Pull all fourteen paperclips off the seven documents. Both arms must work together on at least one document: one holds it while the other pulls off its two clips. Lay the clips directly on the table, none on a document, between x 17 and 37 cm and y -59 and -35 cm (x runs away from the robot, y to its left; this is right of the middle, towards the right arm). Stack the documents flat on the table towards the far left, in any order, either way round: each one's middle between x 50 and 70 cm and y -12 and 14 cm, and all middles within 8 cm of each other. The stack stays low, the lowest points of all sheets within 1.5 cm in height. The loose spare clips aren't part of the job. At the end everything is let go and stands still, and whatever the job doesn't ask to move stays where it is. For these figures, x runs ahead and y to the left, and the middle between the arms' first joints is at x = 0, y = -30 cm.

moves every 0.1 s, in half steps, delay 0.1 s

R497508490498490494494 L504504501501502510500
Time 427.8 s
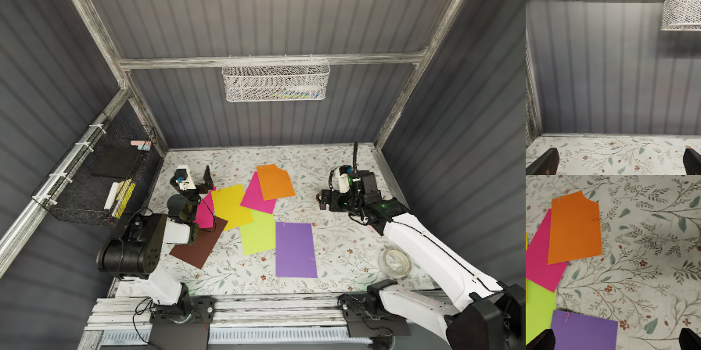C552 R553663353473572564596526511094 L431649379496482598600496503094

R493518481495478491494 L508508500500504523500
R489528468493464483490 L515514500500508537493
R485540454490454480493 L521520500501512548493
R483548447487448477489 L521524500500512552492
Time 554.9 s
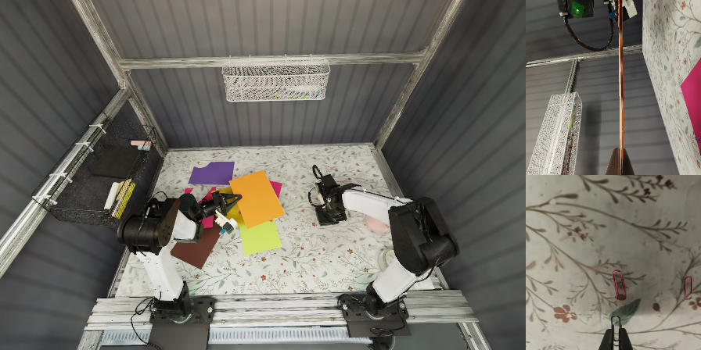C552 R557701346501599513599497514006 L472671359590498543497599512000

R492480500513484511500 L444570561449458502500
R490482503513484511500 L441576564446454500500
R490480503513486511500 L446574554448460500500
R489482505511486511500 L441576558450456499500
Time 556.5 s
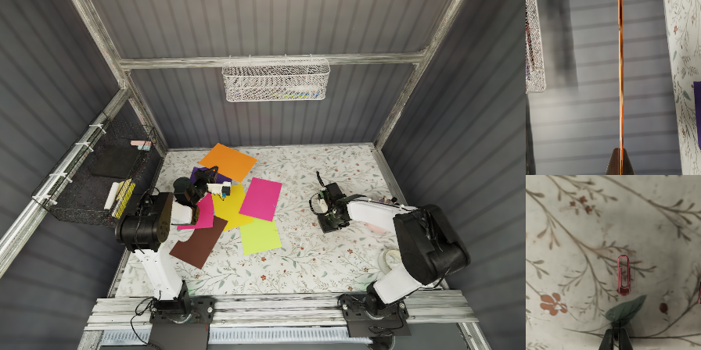C552 R558704343497598518597498524006 L444669395540502592493600501000

R492496500502496506500 L430624546446452492500
R492496500502496506500 L440622537446460492500
R492496500502496506500 L440628531446460494500
R492498500502496506500 L440636525446460494500
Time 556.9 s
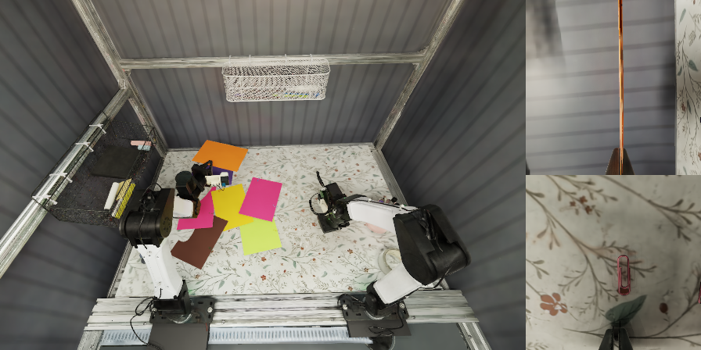C552 R558704343497598518597498524006 L437670403523504597494600497000

R492496500502496506500 L450636516448468493500
R492496500502496506500 L454644506448472493500
R492496500502496506500 L460642498450478493500
R492496500502496506500 L464640497452480492500
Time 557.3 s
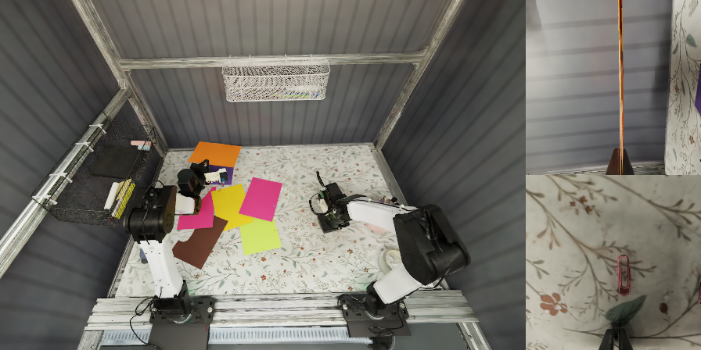C552 R558704343497598518597498524006 L431674408511508599495600493000

R492496500502496506500 L467636494452482492500
R492496500502496506500 L468628490454484492500
R492496500502496506500 L470622490456484491500
R492496500502496506500 L472622487456486491500
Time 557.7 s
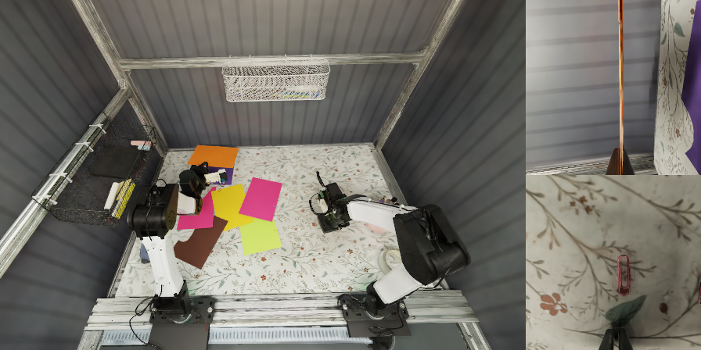C552 R558704343497598518597498524006 L429679409506511599496599490000

R492496500502496506500 L473622487457486493500
R492498500502496506500 L473620487457488493500
R492496500502496506500 L476616488459488493500
R492496500502496506500 L480610487459490493500
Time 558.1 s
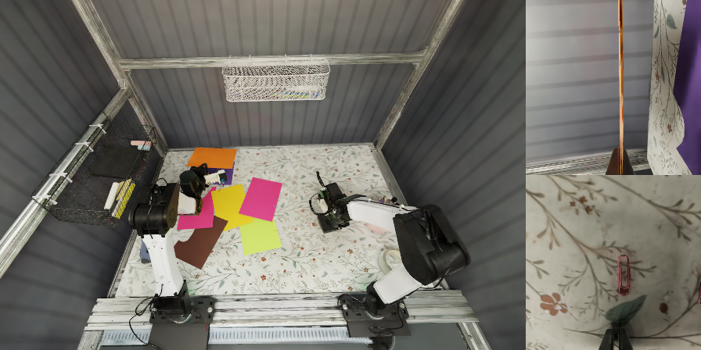C552 R558704343497598518597498524006 L427682409503512599497599488000

R492496500502496506500 L483606484461490492500
R492496500502496506500 L485604483461492492500
R492496502502496506500 L485604483461492492500
R492496500502496506500 L487604483461492492500
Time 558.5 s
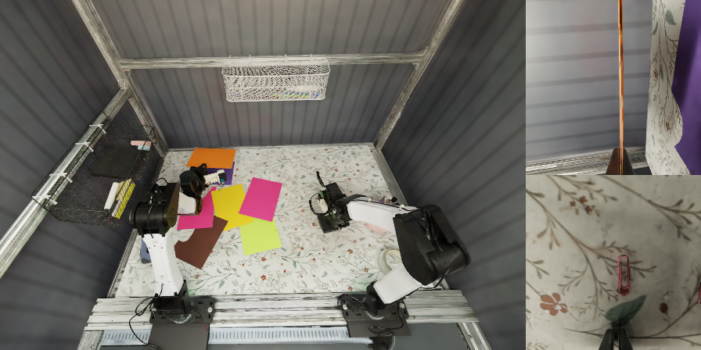C552 R558704343497598518597498524006 L426682410501513599498599487000

R492496500502496506500 L489598482461494494500
R492496500502496506500 L491584484465496495500
R492496500502496506500 L496566485470498498500
R492496500502496506500 L499552488477500498500
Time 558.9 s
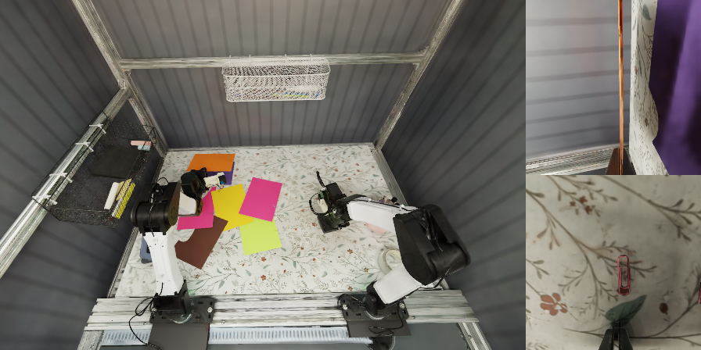C552 R558704343497598518597498524006 L424689409499520598500598480000

R492496500502496506500 L501542489481500499500
R492496500502496506500 L502532491485500500500
R492496500502496506500 L502524493490500501500
R492496500502496506500 L503514495494502500500
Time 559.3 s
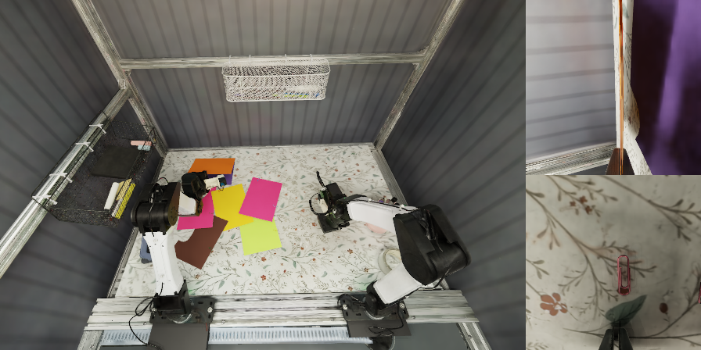C552 R558704343497598518597498524006 L424694408499527596501596473000

R492496500502496506500 L503508497
R492496500502496506500
R492496500502496506500
R492496500502496506500
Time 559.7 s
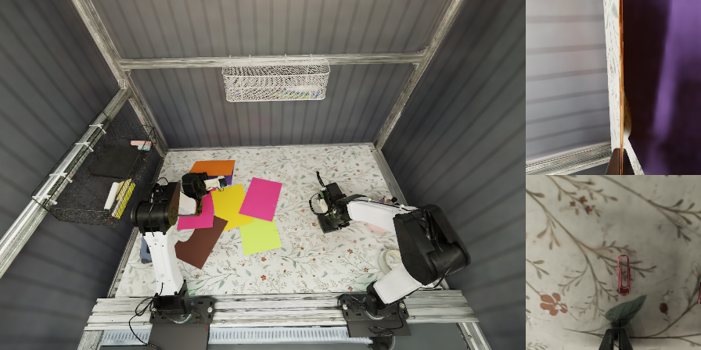C552 R558704343497598518597498524006 L424695407498530595501595470000

R492496500502496506500
R492496500502496506514 L502498499500500500524
R492496500502496506511 L502498499500500500524
R490498501502496506507 L502498499500500500517
R489498499500496506500
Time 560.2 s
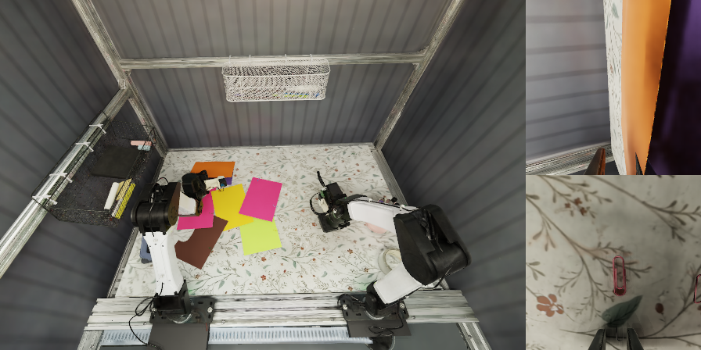C552 R558704343498598518597498524017 L424695407498530595501595470024

R490498501500496506500
R490498501500496506500
R489498499500496506500 L501504496490500501500
R489498499500496506500 L501510489480500501500
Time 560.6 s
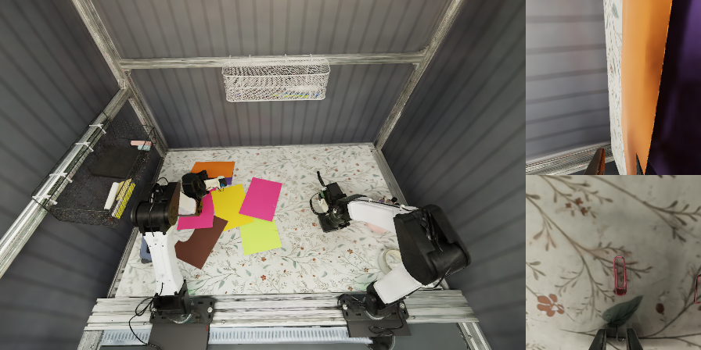C552 R558704343498598518597498524017 L424695407498530595501595470024

R484468502500492506500 L500514485471500500500
R476438504500488506500 L500502485469500500500
R477438506500490506500 L498484494480500501500
R455430525504478507500 L500480492484500500500
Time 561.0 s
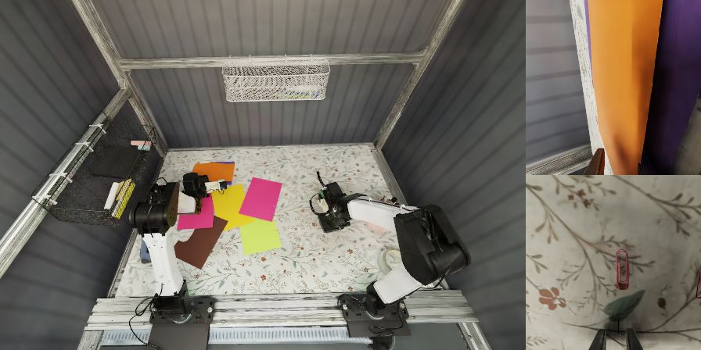C552 R558703342497599516597499525017 L424701404499544590502590456024

R434430533506466507500 L500488485482500501500
R434438531504466505500 L500490485484500502500
R426458533501460504500 L501480481490502503500
R424476531499456502500 L499478473492500502500
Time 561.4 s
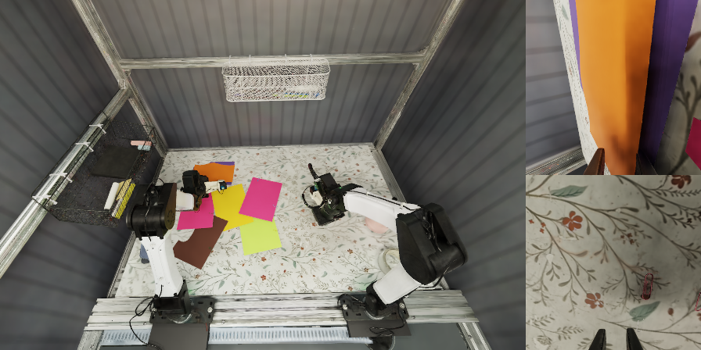C552 R550695347494598518593499537017 L424702402499553585502585448024

R437482521499464502500 L499478475
R429478528501460504500 L500478469497502503500
R423474536501458504500 L501476465497502503500
R430474534502462506500 L500478469
